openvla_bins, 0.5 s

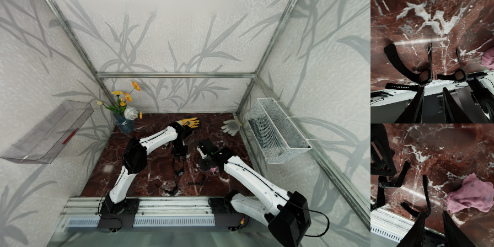R 116 239 678, -14 43 89, 90 -32 29, 31. L -19 236 729, 18 90 40, 98 -13 -15, 31. Camera 800, 0 -64 -77

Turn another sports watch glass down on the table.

128 128 128 128 128 128 87 131 149 144 125 121 127 86
